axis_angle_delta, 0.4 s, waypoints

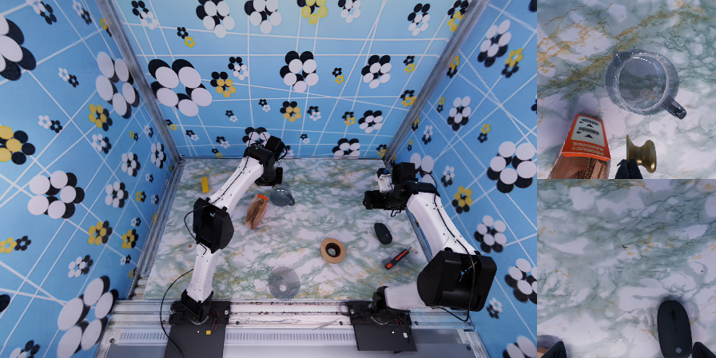R 344 -342 177, 42 0 -91, -1 -100 -1, 80. L 433 58 186, 30 -16 -94, -14 -98 13, 2. Camera -113 70 895, 62 0 -78, 0 -100 0

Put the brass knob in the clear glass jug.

right position: 0.0 0.0 0.0; rotation: -0.78 -0.15 -0.60 0.2; gripper: 8.0
left position: 1.2 -2.2 -2.4; rotation: -0.87 -0.35 -0.33 2.9; gripper: 0.0
